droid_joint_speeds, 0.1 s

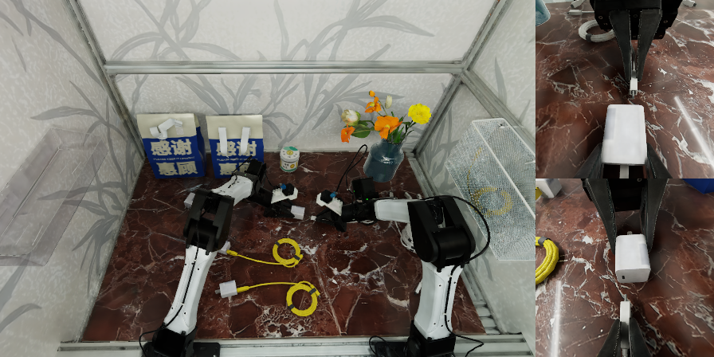R joints 10 121 69 -8 -49 -51, 412 -100 22, 18 80 -57, 97 -25 -5, 8. L joints -19 146 112 -39 60 71, 442 -6 21, -16 -86 -48, -98 18 0, 35. Camera -111 84 875, 63 -1 -77, 0 -100 1

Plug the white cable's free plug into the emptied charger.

[0.00, 0.01, 0.01, -0.02, -0.01, 0.01, 1.00, 0.00, 0.00, 0.00, 0.00, 0.00, 0.00, 1.00]
